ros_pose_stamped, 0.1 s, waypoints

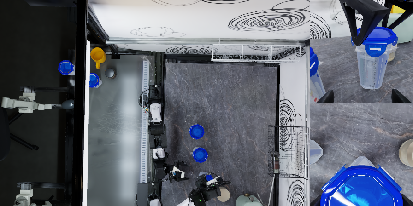R 307 -163 162, 30 19 -94, 52 -85 -1, 86. L 201 -116 120, 98 -18 -10, -18 -98 -2, 73. Camera 23 256 2016, -1 2 -100, 100 2 -1
right_pose: {position: {x: 0.3065, y: -0.1626, z: 0.1620}, orientation: {x: -0.947, y: -0.267, z: -0.172, w: 0.052}}
right_gripper: {position: 0.0857}
left_pose: {position: {x: 0.2013, y: -0.1164, z: 0.1197}, orientation: {x: 0.736, y: -0.074, z: 0.671, w: 0.053}}
left_gripper: {position: 0.0735}

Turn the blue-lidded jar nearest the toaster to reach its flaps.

right_pose: {position: {x: 0.3108, y: -0.1612, z: 0.1641}, orientation: {x: -0.942, y: -0.274, z: -0.184, w: 0.054}}
right_gripper: {position: 0.0826}
left_pose: {position: {x: 0.2013, y: -0.1163, z: 0.1195}, orientation: {x: 0.736, y: -0.074, z: 0.671, w: 0.054}}
left_gripper: {position: 0.0729}
